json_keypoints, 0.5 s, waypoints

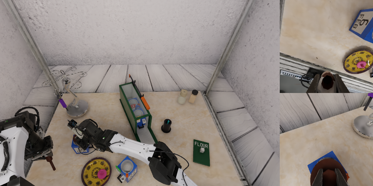R 311 295 143, 37 74 -56, 89 -45 -1, 20. L 204 399 174, -2 -4 -100, 46 -89 2, 23. Camera -75 5 863, 69 -4 -72, -4 -100 2
{"right": {"points": [265.9, 205.7, 209.8, 292.7, 303.9, 143.2, 328.7, 285.6, 142.9]}, "left": {"points": [207.2, 403.2, 293.7, 214.2, 379.7, 174.3, 194.3, 418.0, 173.4]}}

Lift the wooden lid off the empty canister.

{"right": {"points": [266.5, 206.5, 213.4, 303.5, 300.9, 148.4, 321.3, 291.7, 148.3]}, "left": {"points": [207.3, 403.3, 293.4, 208.8, 389.9, 173.8, 199.6, 407.7, 173.3]}}
